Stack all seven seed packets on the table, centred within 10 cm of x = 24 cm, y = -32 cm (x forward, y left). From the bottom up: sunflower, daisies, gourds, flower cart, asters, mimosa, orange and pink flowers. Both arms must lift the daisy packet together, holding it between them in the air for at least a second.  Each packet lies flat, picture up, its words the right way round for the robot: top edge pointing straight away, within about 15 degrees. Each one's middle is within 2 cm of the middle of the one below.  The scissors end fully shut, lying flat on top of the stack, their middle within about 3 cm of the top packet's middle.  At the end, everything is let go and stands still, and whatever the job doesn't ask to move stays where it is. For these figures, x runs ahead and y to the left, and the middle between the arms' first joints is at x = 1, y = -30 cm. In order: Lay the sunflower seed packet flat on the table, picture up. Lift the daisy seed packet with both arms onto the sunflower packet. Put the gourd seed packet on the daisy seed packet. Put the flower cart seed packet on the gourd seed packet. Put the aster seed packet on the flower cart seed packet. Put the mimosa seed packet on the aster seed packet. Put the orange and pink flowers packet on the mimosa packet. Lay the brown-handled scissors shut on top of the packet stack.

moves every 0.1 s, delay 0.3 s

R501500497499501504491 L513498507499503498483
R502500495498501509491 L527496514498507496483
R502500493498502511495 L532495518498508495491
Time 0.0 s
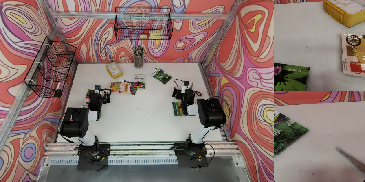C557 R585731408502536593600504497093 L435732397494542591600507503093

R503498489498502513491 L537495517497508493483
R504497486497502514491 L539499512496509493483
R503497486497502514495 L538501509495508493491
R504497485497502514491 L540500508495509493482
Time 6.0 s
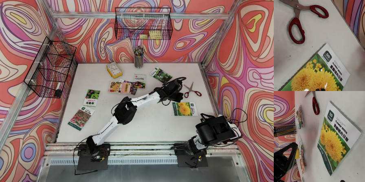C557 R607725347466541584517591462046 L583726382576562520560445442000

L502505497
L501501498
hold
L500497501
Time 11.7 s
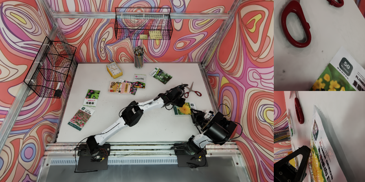C557 R599743365467541585513591461026 L592745383576562519559444442000

R503483501509498498500 L489448500502501496500
R504479503508498497500 L492443503503501494500
R504463503508489497497 L492434505504495492500
R505450502508481497497 L490426505505490490500
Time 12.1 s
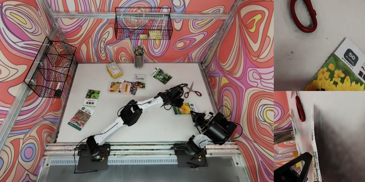C557 R599742364465538586507592462004 L587745380571568516564447444000

R504454503509482498497 L494427508506491489500
R488458495509478504497 L490424511508488486500
R469467485507475510497 L485425509508486485500
R473472487507480511498 L491428510509488484500
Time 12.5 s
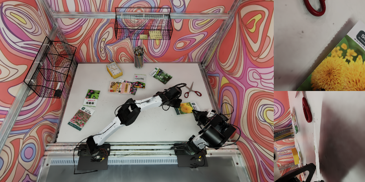C557 R603736365462541583515591462004 L581742377567573516569448449000

R482470494510488509498 L508421516511492481500
R489472498512495507498 L521421519513495478500
R495476502511498506498 L521425518512497479500
R500477505511500504498 L520426517512498480500
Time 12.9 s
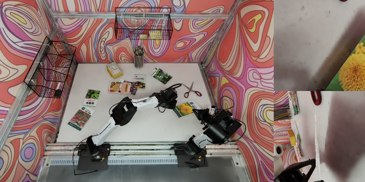C557 R599733362445542572521591463003 L571742375560577520577452458000

R503477506511501504498 L520425517512498480500
R504479507510501504498 L519428516512499481500
R500476506509495503498 L503435509510496484500
R495475505506488503498 L485449501507494488500
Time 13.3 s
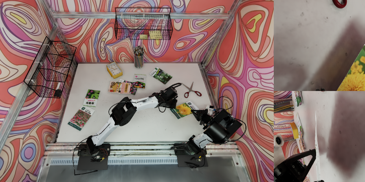C557 R596731361441539571520592466003 L571739376561575523576450459000

R492479502504486503498 L475469496504493493500
R485484502502484504498 L471484495502492496500
R478487501500483505498 L469492494501492497500
R477488503500482505498 L464495492500491498500
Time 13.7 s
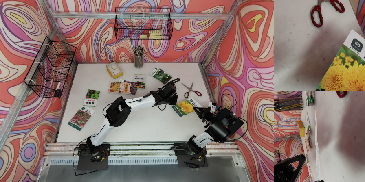C557 R598724363438533571521594474003 L569724376568567530572445458000

R484492501499488504498 L477491497501494497500
R480494501499488503498 L479487498502494496500
R474496502498487503498 L476488497502493496500
R470496505498484503498 L464495492501492498500
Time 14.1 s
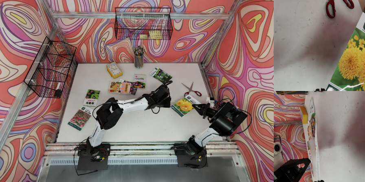C557 R595720365426531560524595481003 L557723371564569534576446464000

R477498504497488503498 L472494496501493497500
R476499504497488503498 L472492498502493497500
R472500504497488503498 L470493498502492497500
R466500506497485503498 L461497495501491498500
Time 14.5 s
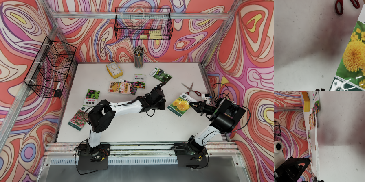C557 R588718367418530549526595486003 L547722367562569537579446469000

R473500505496489503498 L469496499501492498500
R473501507496489504498 L469495501502492497500
R469502508496489504498 L467498500501491498500
R462503510496486504498 L459502496501490499500
